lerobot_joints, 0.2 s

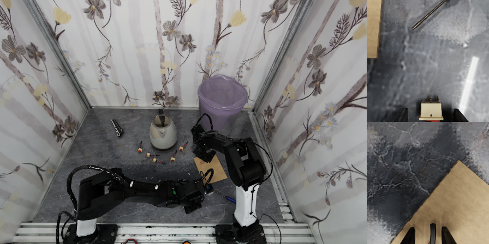R joints 22 114 72 -42 10 57, 359 -187 17, 16 -12 -98, -57 -82 0, 27. L joints -73 114 64 -8 -1 -3, 134 -136 19, 17 -50 -85, -95 -32 0, 42. Camera -114 -52 864, 65 -2 -76, 0 -100 2
{"right_j1.pos": 21.7, "right_j2.pos": 113.5, "right_j3.pos": 72.1, "right_j4.pos": -42.0, "right_j5.pos": 10.0, "right_j6.pos": 56.5, "right_grip.pos": 27, "left_j1.pos": -72.7, "left_j2.pos": 113.7, "left_j3.pos": 63.9, "left_j4.pos": -7.7, "left_j5.pos": -1.0, "left_j6.pos": -3.0, "left_grip.pos": 44}

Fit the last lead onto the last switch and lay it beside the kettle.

{"right_j1.pos": 21.4, "right_j2.pos": 113.7, "right_j3.pos": 71.5, "right_j4.pos": -42.1, "right_j5.pos": 10.0, "right_j6.pos": 56.3, "right_grip.pos": 27, "left_j1.pos": -72.4, "left_j2.pos": 114.3, "left_j3.pos": 64.1, "left_j4.pos": -5.9, "left_j5.pos": -1.2, "left_j6.pos": -3.2, "left_grip.pos": 44}
